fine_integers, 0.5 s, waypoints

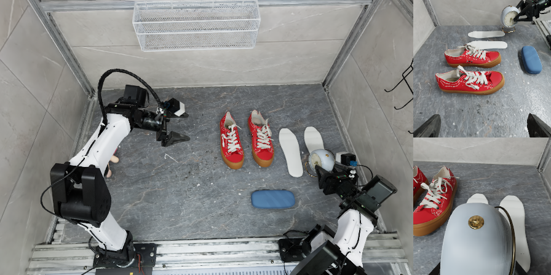R 241 -377 131, 91 19 -37, 18 -98 -6, 53. L 357 97 234, 8 -90 -43, -100 -7 -4, 89. Camera -102 36 900, 53 -1 -85, -3 -100 -1
24142,-37736,13147,-24797,-1802,-16652,5331,35664,9725,23355,15760,-15148,10429,8861

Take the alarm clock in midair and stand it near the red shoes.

27074,-24311,16618,-20576,-10758,-13883,4699,32524,-3792,22787,12958,-17037,9270,8875
